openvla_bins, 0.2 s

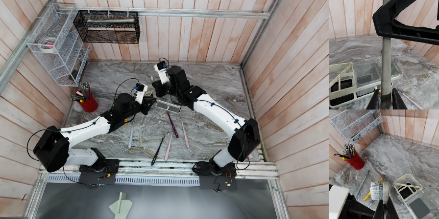R -49 -122 851, -67 -27 69, 73 -40 55, 4. L -59 -53 901, 73 -40 55, 68 44 -58, 18. Camera 961, 0 -50 -87

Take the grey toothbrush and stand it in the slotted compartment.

128 128 128 128 128 128 0 124 134 129 125 125 130 115
